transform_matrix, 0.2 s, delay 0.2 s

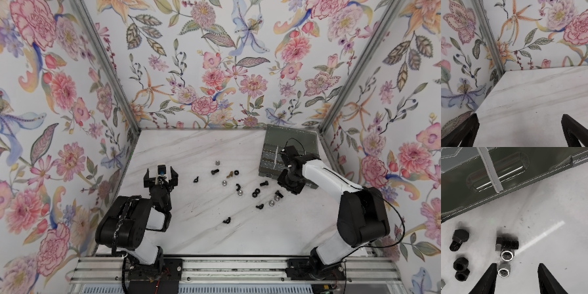R 306 -244 86, 14 -8 -99, -61 -79 -2, 45. L 361 329 143, 96 29 -5, 27 -94 -23, 95. Camera -126 57 890, 64 0 -77, 0 -100 0
right matrix: 0.779 -0.612 0.137 0.306 -0.607 -0.791 -0.080 -0.244 0.157 -0.020 -0.987 0.086; gripper: 0.045
left matrix: 0.109 0.272 0.956 0.361 -0.203 -0.936 0.289 0.329 0.973 -0.226 -0.047 0.143; gripper: 0.095

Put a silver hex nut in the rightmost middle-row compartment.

right matrix: 0.907 -0.380 0.180 0.275 -0.371 -0.925 -0.086 -0.204 0.199 0.012 -0.980 0.074; gripper: 0.046
left matrix: 0.108 0.272 0.956 0.362 -0.203 -0.936 0.289 0.329 0.973 -0.225 -0.046 0.144
